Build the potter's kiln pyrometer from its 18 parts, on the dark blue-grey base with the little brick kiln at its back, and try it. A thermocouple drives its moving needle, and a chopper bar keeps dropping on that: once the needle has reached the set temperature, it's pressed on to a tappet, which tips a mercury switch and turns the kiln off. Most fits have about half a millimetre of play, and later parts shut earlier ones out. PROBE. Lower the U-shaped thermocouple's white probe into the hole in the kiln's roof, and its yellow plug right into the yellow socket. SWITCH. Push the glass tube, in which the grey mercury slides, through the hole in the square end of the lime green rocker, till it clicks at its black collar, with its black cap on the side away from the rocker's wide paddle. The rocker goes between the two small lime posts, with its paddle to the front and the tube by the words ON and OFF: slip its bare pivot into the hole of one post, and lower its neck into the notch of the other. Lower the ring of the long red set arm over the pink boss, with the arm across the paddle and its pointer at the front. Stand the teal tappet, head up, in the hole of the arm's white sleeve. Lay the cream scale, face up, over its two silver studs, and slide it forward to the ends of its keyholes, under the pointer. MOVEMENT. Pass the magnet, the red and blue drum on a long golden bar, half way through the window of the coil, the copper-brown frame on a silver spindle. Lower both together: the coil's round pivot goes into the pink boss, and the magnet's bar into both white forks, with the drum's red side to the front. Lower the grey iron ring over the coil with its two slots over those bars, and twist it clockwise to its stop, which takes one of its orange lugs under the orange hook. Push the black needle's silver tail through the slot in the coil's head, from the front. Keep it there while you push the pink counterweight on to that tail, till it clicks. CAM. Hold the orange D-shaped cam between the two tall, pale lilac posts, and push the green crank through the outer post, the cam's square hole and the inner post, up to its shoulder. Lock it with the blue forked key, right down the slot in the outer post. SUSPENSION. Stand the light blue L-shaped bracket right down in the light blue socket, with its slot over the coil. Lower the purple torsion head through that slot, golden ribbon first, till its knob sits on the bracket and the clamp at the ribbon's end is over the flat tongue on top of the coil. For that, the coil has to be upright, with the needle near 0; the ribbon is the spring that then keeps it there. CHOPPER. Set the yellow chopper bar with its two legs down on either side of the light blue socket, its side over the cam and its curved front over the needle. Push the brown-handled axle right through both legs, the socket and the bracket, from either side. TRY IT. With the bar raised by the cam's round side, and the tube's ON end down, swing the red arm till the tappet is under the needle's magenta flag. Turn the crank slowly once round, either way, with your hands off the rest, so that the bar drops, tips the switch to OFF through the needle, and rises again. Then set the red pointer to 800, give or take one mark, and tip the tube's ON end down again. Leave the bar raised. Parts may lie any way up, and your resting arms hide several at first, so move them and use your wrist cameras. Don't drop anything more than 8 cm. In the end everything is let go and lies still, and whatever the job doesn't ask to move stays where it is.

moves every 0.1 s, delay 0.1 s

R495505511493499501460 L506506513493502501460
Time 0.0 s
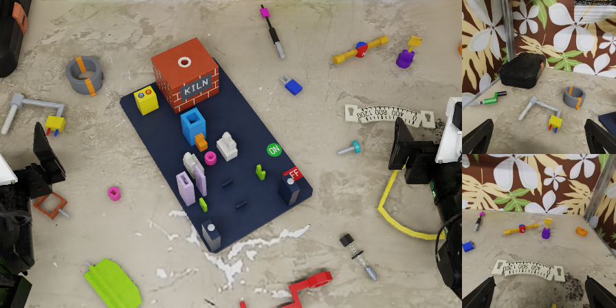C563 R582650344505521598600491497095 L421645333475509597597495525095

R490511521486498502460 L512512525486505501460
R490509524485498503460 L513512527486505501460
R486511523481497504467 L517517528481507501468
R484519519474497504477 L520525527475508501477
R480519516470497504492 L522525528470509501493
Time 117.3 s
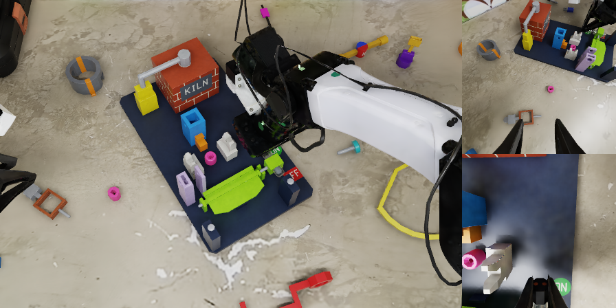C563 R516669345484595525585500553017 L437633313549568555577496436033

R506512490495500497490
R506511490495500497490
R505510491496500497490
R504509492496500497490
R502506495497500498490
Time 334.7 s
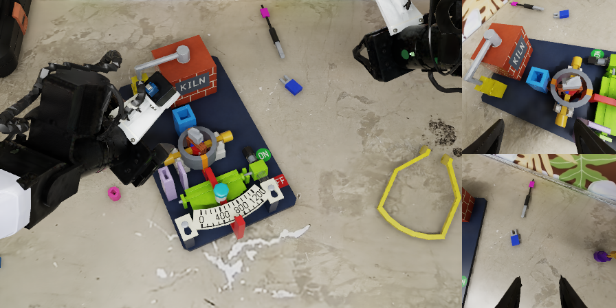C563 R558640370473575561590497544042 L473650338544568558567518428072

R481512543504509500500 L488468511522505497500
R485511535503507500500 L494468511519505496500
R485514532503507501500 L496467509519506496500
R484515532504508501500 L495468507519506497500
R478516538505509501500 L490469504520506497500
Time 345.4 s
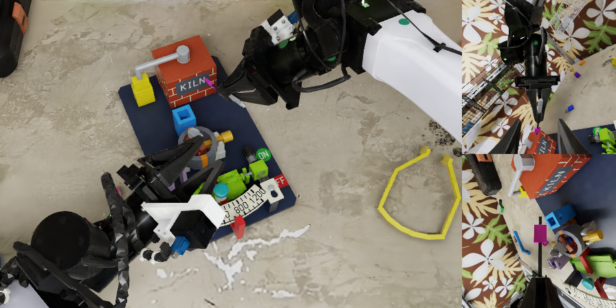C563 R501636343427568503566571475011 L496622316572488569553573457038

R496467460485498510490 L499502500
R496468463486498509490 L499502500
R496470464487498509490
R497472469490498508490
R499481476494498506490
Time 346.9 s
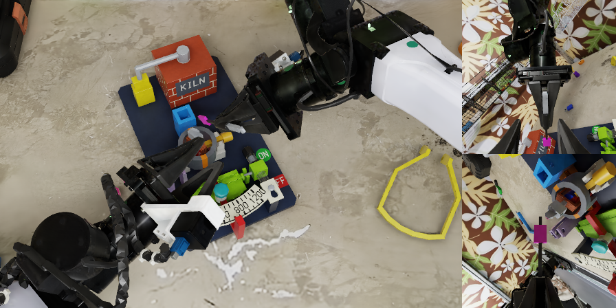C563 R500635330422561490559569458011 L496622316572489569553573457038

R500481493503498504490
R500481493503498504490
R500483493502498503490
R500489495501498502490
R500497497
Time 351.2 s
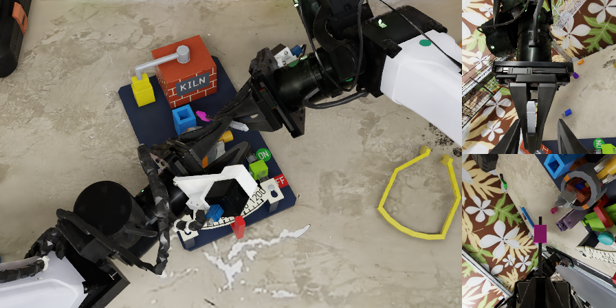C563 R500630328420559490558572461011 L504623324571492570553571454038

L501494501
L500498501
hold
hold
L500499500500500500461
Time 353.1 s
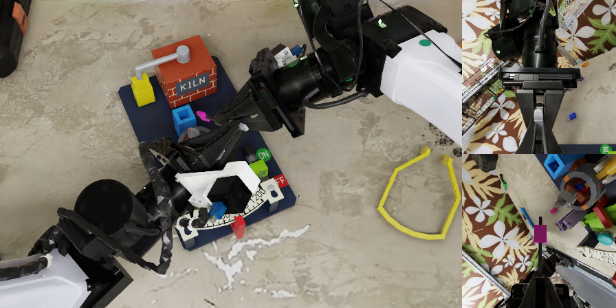C563 R500630328420559490558571461011 L505621324570489570555571456007

R512491500501499500512 L501498498
R524482502502498500500 L499498500501500499493
R528475501509498502500 L498497500
R529471499516499504500 L498497500
R522474491521498505500 L497498501
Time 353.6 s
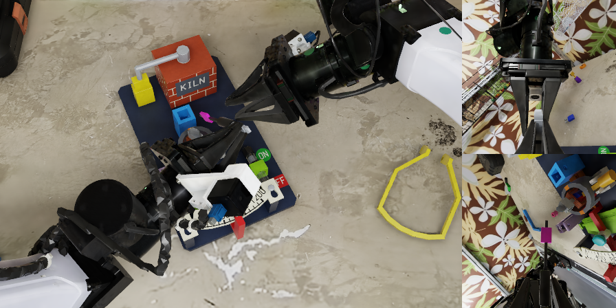C563 R505627332420559494557574465023 L506620324572489568554571455007

R516472487525498506500 L497498501
R510473490529499507500 L497498501
R508476494530500507500 L497499501
R507478495531501507500 L498501501500499499493
R506477497532502507500 L499504500499500500493
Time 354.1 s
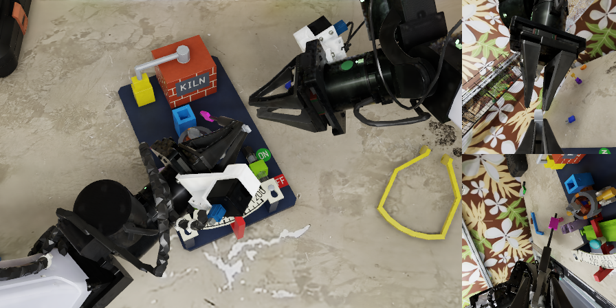C563 R511621328415552508551585488023 L506620323572488568554571456007

R506475496533503507500 L501507503491503497493
R506473495533504508500 L503510507484506494493
R507473492533504508500 L504511510478507492493
R508475490532504508500 L506510510476508491493
R509478487532504508500 L507511508474509491493
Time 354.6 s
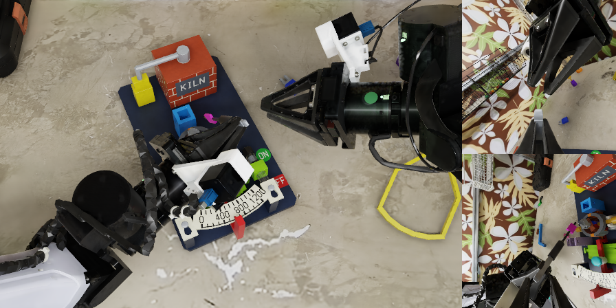C563 R514617325412540525544589513023 L505620325573489567557564448007

R509480485532504508500 L507512507473509491493
R509487483532504509500 L506511507472509491493
R509491482532504509500 L505509505472508491493
R506506488525503507500 L504508504474507492493
R503515494519503506500 L502507502476506492493
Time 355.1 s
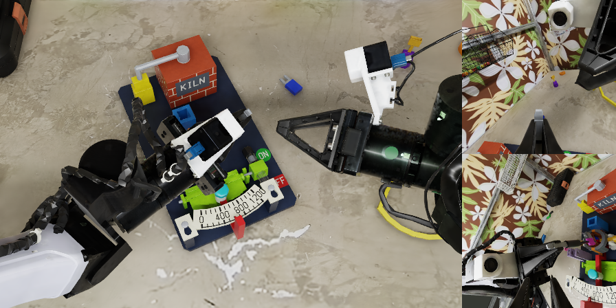C563 R518618318410521539537583541023 L507623329578500562559534427007

R500520499514502504500 L502505501479505493493
R491519501507501503500 L501503501479505493493
R484513502503500502500 L501500501480505493493
R483506502502499502500 L500499501482504494493
R491501502 L499499501480504493493
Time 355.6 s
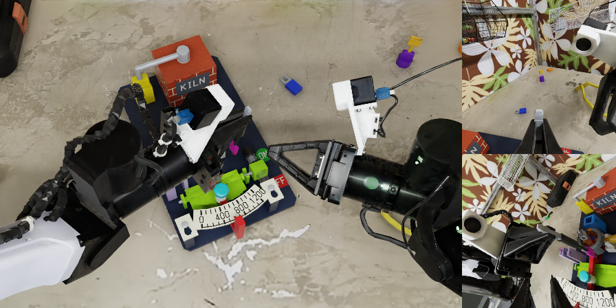C563 R515628317409516539535581547023 L508626331581507558557509418007

R497497502502502502500 L499499501478504492493
R500494501502502502500 L498499501475504491493
R500494500 L498498500474503491493
R500495500 L497498499473503491493
R500496500 L497498498473503491493
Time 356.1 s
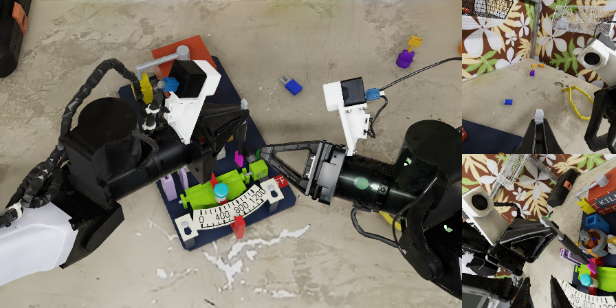C563 R513629318409515539534581548023 L507627332584513553554480418007

R500496499 L496498498472503491493
R500497499 L496498497472503492493
R501498499 L496497496472502492493
R501499498 L496496495472502492493
R501499498 L495496494472502492493
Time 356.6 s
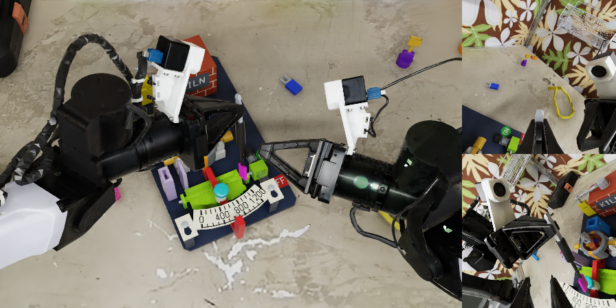C563 R513628318410514540534581548023 L506627333586519547549449430007

L494495495472501492493
R500502499 L494494494472501492493
R500503499 L494493493472501492493
R500503500 L494493493472500492493
R500502500 L493492494473498493493
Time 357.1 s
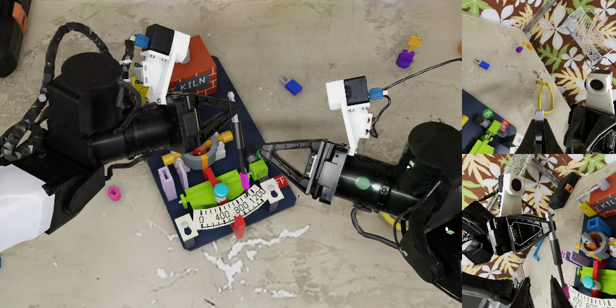C563 R513628318410514540534581548023 L504626332588524540543424451007

L495493495480499495493
L497494495488500497493
L498495495494501499493
L498496495497501500493
L498494497
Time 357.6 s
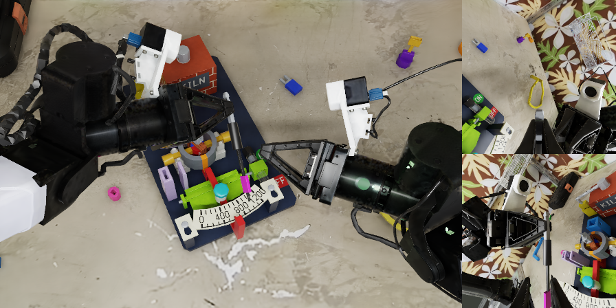C563 R513628318410514540534581548023 L503626331589527537539414469007

L499493497
L499493498
L499495499
hold
hold
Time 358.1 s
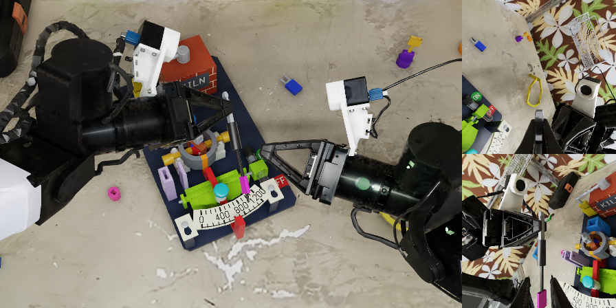C563 R513628318410514540534581548023 L502624330589527537539413469007

hold
hold
hold
R497502501500501501518
R495504502499501502518
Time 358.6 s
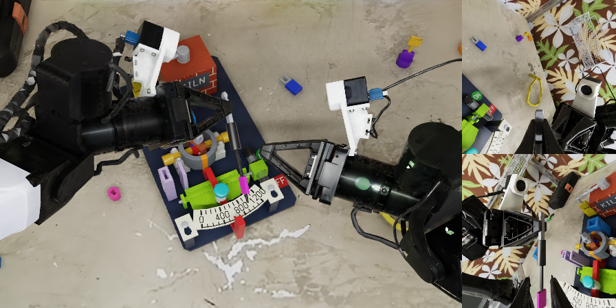C563 R513628318410514540534581548023 L502624330589527536539413469007

R493506503499501502510
R494506504499502502500
R490501507500502502500
R488497509501502502500
R487495510502502502500
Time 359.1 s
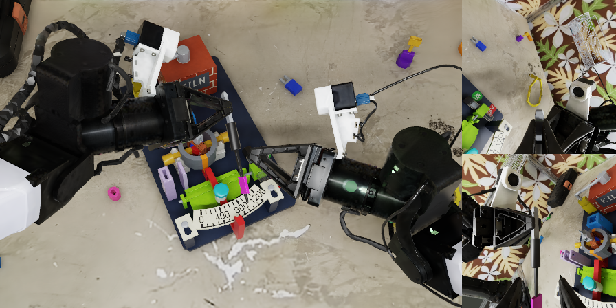C563 R510632318410515540534582546041 L502624330589527536539413469007

R488489512503502503500
R491484512504502504500
R491484510504501503500
R491487509504501503500
R490489507504500502500
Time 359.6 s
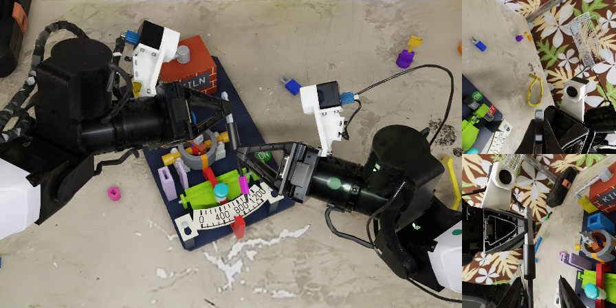C563 R506633320410515540534582546041 L502624330589527536539413469007

R490491507503500502500
R492489507503500502500
R494488507504500502500
R496487506504501502500
R497488505504501502500
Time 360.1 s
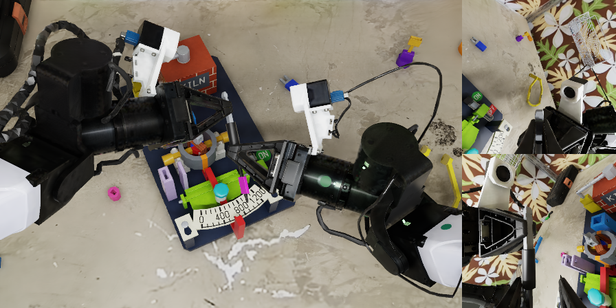C563 R504634320409515540534582546041 L502624330589527536539413469007

R497488505503501502500
R498488505503500502500
R498490504503500502500
R499494503
hold
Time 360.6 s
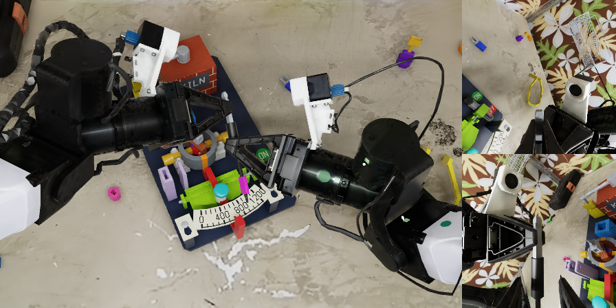C563 R503631322409513540533581548041 L502624330589527536539413469007

hold
hold
hold
hold
R500500500500500500460
R500500500500500500460
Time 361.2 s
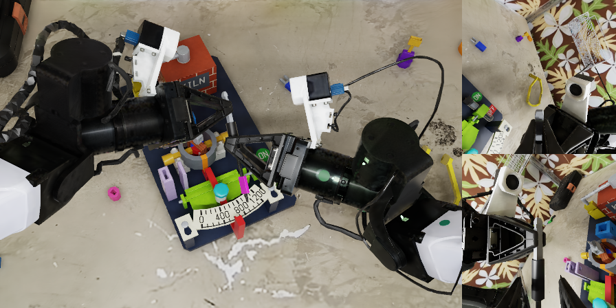C563 R503631322409512540533581548041 L502624330589527537539413469007

R500500500500500500480
R501501500500500499490
R500501500500500499490
R500501500500500499490
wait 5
L501501499499500500514
L501503498499500500514
